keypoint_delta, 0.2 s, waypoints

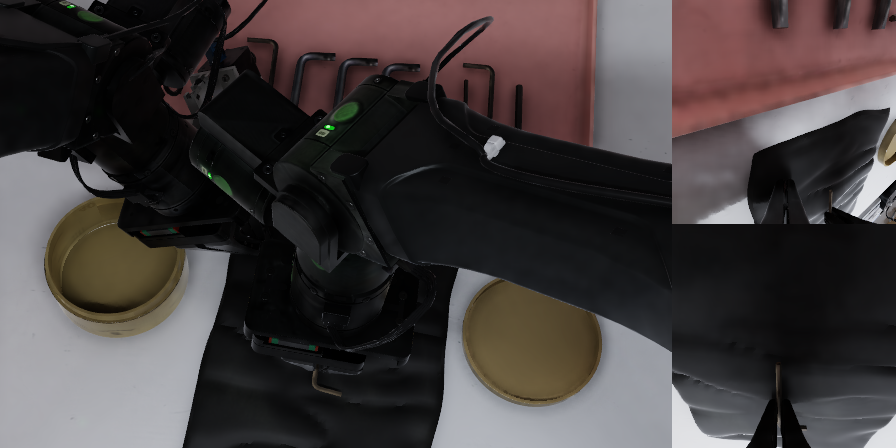R 6 678 229, -10 99 -10, 98 8 -15, 2. L -40 683 320, 51 86 -10, 84 -52 -15, 0. Camera 701, 2 90 44, 100 -3 0

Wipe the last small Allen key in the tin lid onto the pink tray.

R500510469510499487501497488 L498502498496502499495501499
